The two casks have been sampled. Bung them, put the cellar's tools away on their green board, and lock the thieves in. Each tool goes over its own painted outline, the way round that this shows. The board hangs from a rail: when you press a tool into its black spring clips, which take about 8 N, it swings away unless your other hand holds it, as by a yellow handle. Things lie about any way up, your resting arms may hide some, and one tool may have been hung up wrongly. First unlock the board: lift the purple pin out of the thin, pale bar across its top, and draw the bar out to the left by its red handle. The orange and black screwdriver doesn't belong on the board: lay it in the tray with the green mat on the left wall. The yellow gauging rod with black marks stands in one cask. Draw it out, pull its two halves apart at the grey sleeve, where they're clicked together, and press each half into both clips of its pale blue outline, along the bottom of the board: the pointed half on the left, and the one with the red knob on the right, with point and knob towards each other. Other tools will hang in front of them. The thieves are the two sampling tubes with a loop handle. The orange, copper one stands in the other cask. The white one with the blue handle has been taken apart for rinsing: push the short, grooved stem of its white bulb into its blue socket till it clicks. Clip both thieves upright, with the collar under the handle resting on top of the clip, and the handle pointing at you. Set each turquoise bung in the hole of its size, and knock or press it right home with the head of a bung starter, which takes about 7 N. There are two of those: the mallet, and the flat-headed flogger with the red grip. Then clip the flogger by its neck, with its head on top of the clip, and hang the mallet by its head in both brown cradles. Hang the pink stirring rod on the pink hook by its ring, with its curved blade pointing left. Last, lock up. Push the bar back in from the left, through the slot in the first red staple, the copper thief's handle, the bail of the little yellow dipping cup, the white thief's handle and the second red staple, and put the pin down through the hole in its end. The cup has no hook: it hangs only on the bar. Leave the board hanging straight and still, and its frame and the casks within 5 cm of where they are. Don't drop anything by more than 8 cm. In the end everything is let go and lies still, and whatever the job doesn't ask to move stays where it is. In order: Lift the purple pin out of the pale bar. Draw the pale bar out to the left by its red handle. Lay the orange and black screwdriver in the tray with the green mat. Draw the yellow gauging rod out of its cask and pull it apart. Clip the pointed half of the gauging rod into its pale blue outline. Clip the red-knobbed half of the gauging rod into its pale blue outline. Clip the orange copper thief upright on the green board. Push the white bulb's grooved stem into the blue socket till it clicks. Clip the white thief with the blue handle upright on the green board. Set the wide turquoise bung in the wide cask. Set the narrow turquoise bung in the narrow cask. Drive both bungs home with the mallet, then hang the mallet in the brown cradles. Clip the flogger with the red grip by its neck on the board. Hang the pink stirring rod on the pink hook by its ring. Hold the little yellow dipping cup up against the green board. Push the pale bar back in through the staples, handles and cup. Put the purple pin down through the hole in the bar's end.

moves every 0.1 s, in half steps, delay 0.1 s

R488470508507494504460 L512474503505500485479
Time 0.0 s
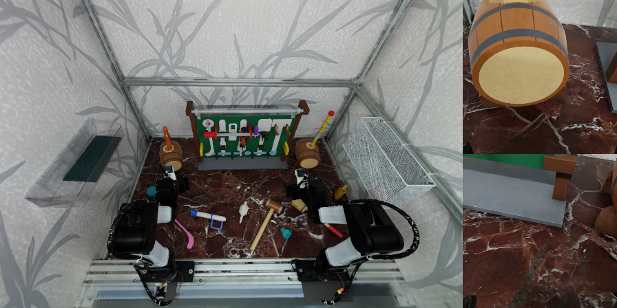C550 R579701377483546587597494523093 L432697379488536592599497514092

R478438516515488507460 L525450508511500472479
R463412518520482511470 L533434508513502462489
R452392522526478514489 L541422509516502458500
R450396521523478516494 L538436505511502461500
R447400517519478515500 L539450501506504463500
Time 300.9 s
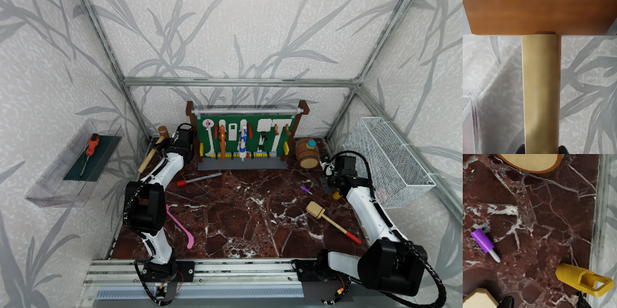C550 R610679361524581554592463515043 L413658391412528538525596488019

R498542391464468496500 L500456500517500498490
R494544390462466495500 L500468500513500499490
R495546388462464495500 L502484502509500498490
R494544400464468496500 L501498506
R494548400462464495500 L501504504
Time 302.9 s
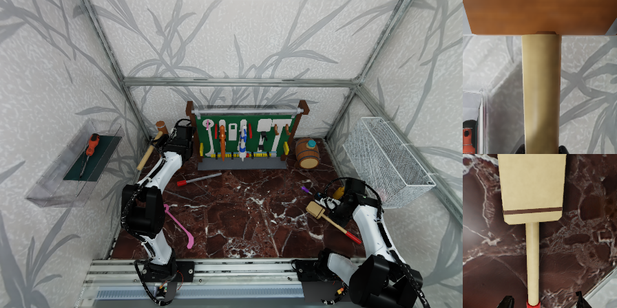C550 R614696331518595524566470570043 L413652391412526540527596496019

R495520476491500504500
R496520474489502504500
R495516478491502504500
R495510485493500503500
R496506489
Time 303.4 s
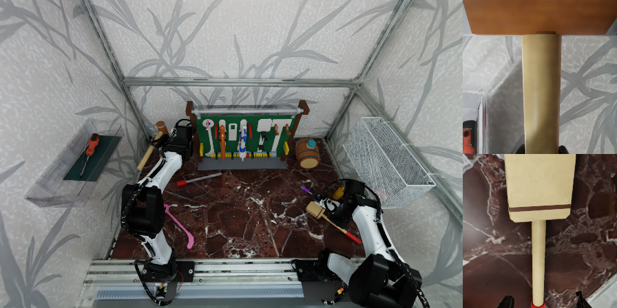C550 R614698329517596521566473570043 L413652391412526540527596496019

R498504491
R499502496
hold
hold
hold
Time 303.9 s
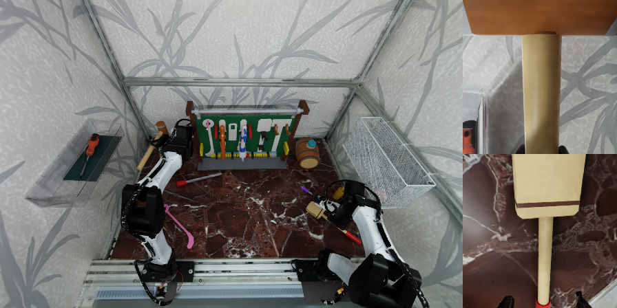C550 R613698328517597520566474571043 L413652391412526541527596496019

hold
R503520505
R506540510500502498500
R511554517
R515550524507502495500
R516532530512502494500
R518522531512502494493
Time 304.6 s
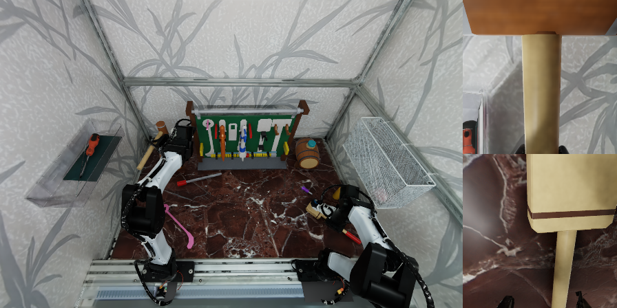C550 R613708327515598516566478572043 L413652391412526541527596496019

R516518530512502494493
R515518526509502496500
R512516519507502497500
R510508519507502497500
R511508517507500497500
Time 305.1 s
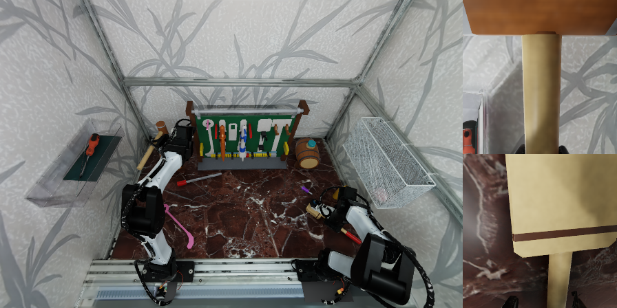C550 R615713330517597518567476570037 L413652391412526541527596496019

R509510514507500497500
R507514514
R507514514
R507506514505500497493
R507502514505500497493
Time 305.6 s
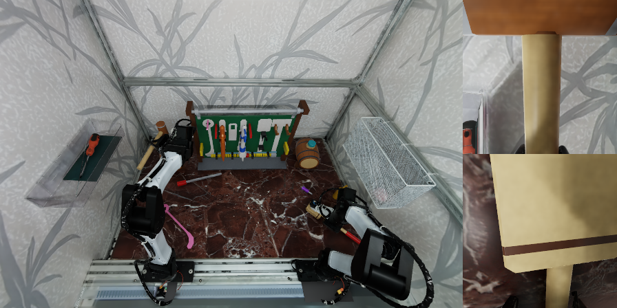C550 R615715330517597518567475570036 L413652391412526541527596496019

R505502513
R506500512
R506500512
R506500512
R506500512504500499469
R506500512504500499469
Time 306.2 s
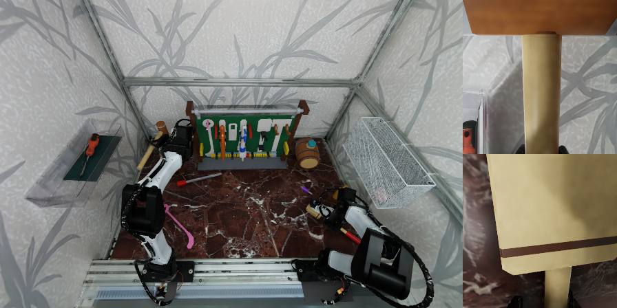C550 R616715331518597519566474570013 L413652391412526541527596496019

R503500507502500498488
R502500502500500500488
R502500502502500500488
hold
hold
hold
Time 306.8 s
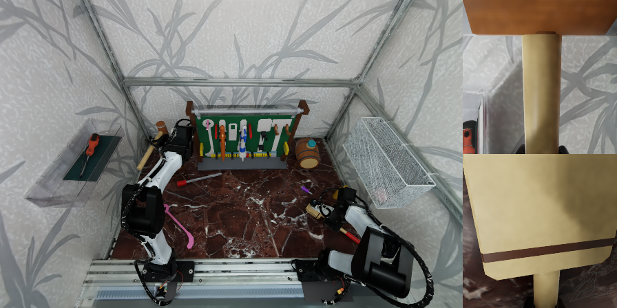C550 R616715332518596520566473570013 L413652391412526540527596496019

hold
hold
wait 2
R505456513509500498490
R510414529516500493490
R504388528519504498490
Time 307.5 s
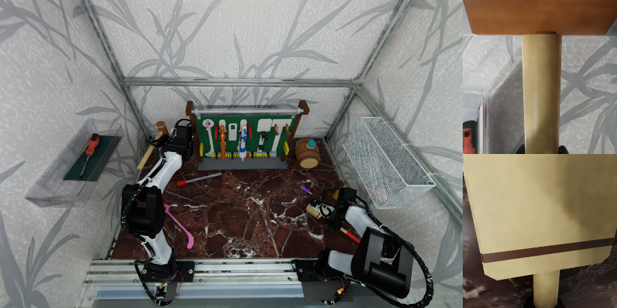C550 R617713332519596521566472569013 L413652391412526540527596496019

R499378524519506506490
R468392515516514522490
R440404511514520536490
R419414525512526546490
R410416537511530550490
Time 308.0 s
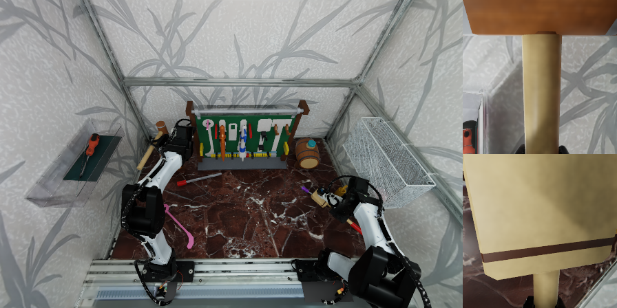C550 R614694338513594532574469560013 L413652391412526540527596496019

R410422545513534552490
R416428546511538552490
R424428553513538552490
R433424561515540551490
R443420571517540551490
